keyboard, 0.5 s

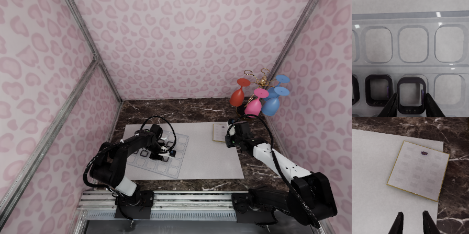R 274 779 423, -10 81 58, 98 -1 18, 27. L -116 850 344, 33 94 -9, -30 2 -95, 37. Camera 887, -4 79 61, 100 5 0

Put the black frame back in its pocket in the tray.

R> z3 L> f1 s1 x4
